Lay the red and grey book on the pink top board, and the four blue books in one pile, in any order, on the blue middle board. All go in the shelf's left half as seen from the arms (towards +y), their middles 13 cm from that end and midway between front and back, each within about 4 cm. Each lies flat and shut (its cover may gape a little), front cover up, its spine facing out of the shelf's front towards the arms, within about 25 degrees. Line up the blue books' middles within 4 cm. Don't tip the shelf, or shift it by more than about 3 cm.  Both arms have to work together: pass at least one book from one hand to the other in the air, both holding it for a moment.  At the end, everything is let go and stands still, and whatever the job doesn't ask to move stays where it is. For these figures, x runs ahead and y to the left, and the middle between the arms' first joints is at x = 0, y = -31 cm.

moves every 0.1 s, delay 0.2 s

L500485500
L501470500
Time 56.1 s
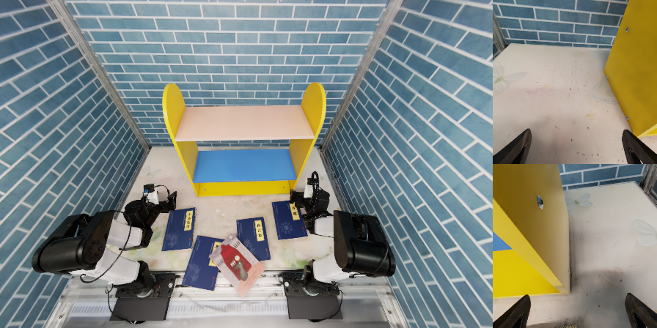C552 R569688358494547588599511501092 L406685350509531595599491494092

L501454501
L500461503
L506472501496502501490
L512480497491503502490
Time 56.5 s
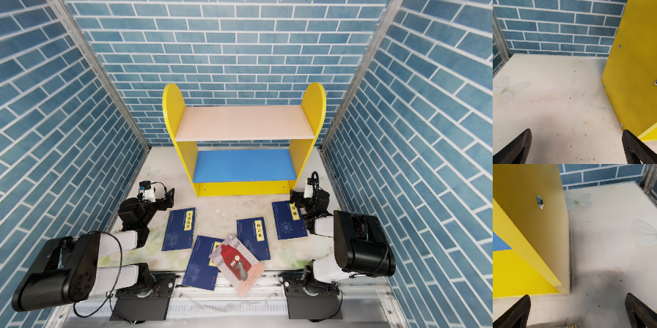C552 R569688358494547588599511501092 L406673350508526596599492493092

L518471496492505503494
L514471498496504503500
L522484495495506506494
L531500491492508509494
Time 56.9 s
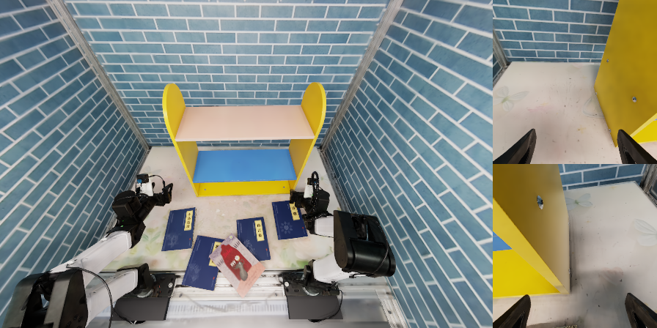C552 R569688358494547588599511501092 L409663350512529595599492490082

L542499489492511511500
L528491494497508510500
L525492495499507510495
L527500494499507511495
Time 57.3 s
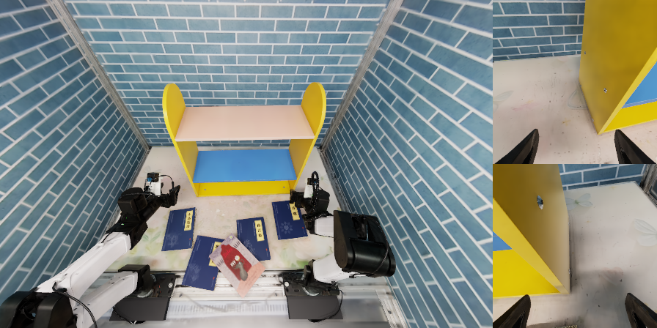C552 R569688358494547588599511501092 L420664347520537591598497480077

L537504491499510512500
L529499494501508510500
L525501493501507510500
L527503491501508511500
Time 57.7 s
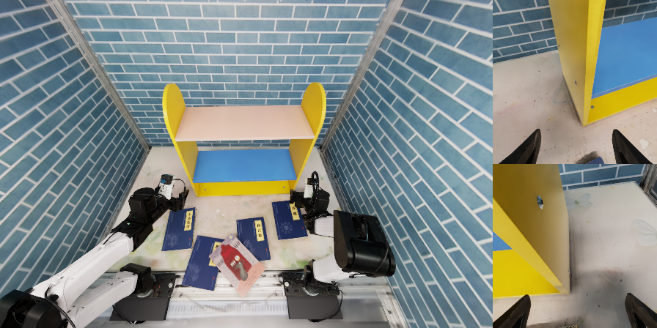C552 R569688358494547588599511501092 L431666344526543586595505469072

L535506487501511513500
L535508484501512514493
L533509482501511515493
L529508482502510514500
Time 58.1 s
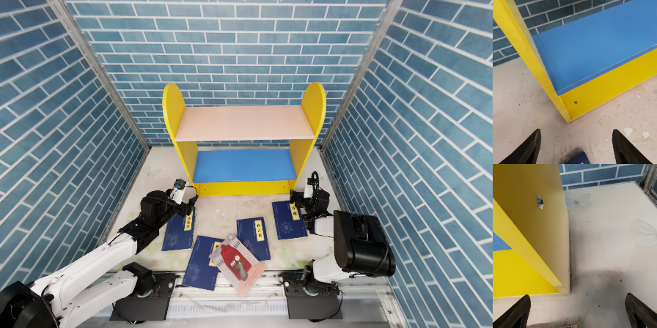C552 R569688358494547588599511501092 L442669340532547582589514458071

R491501488496499499482 L527509480502510514500
R482502476491497498482 L524508480503510514500
R474501467488496497490 L524509478503510514500
R474500464487496496483 L522510477504510515493
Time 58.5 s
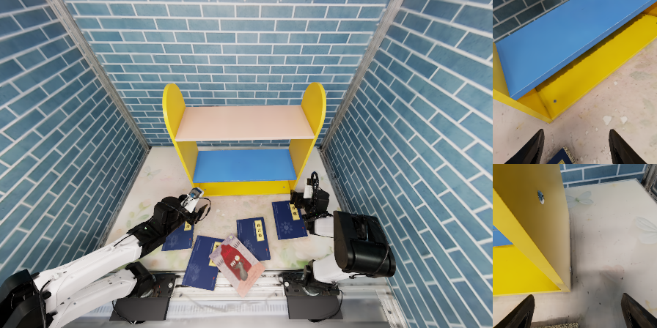C552 R568689356492549587599511503079 L453672333538551577580525445065

R476507461485497495483 L520511476504510515493
R479514457482498495491 L518510476504510515500
R480516455481499495483 L516511475505510515500
R481515455480500495484 L514510474506510515500
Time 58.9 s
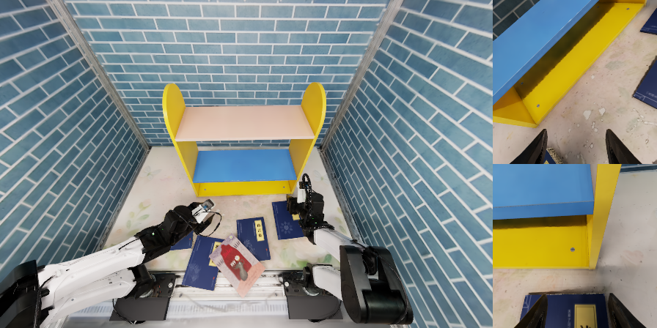C552 R558686347487556582599508510058 L463675325542554573567536435059

R481515455480501495491 L513509475506510514500
R482514456480501494486 L511510474507510514500
R483509458482502494487 L509511474507510514500
R484503462484502494493 L508511474508510514500
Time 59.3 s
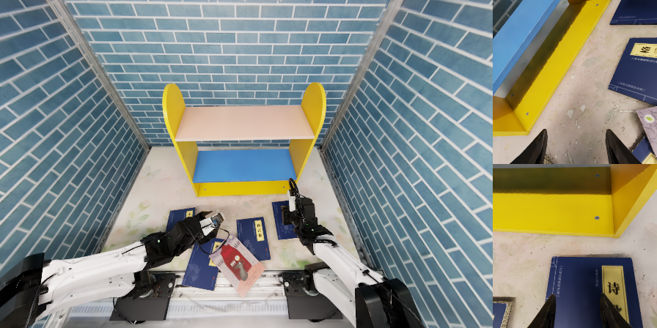C552 R548689333484569571599505516039 L470677315545556569552546428059

R485498464486503495489 L506509474508510514500
R485498464486503494489 L504509474509510514500
R485498464486503494495 L503508474509510513500
R485498464486504494493 L501508475510510513500
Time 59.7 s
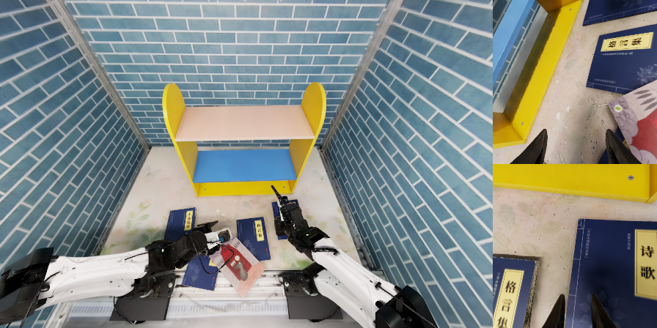C552 R539692321484581557597503522021 L476679306549558566535556425059

R485498464486504494493 L500508475511510513500
R486499464486504494495 L499507476511510513500
R486498465487504494500 L498506476512510512500
R485498465487504493500 L497505477513509511500
